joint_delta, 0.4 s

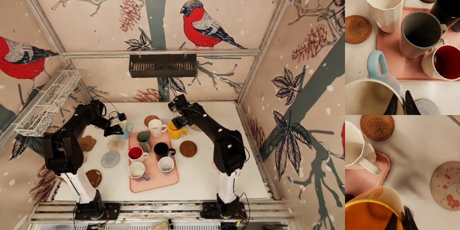R joints 27 109 96 -50 1 -11, 421 -97 151, 39 19 -90, 59 -81 9, 11. L joints 5 107 89 -69 36 80, 368 234 142, 7 -57 -82, -97 -22 7, 10. Camera -127 -65 877, 65 1 -76, -1 -100 -1

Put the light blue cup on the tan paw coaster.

R439516508519489501489 L530434436587491398490
